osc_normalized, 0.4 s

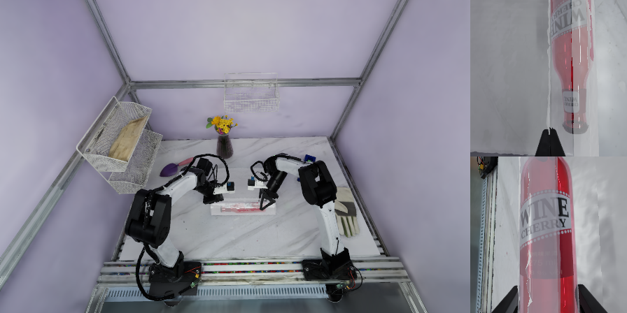R 265 -61 38, -58 50 -64, 74 1 -67, 51. L 283 129 76, 2 -49 -87, -100 0 -2, 1. Camera -146 61 888, 65 0 -76, -2 -100 -1

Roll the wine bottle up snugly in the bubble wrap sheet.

[-0.003, 0.004, 0.001, 0.000, 0.000, 0.000, 0.14, 0.020, -0.004, 0.081, -0.004, 0.354, -0.011, 1.00]
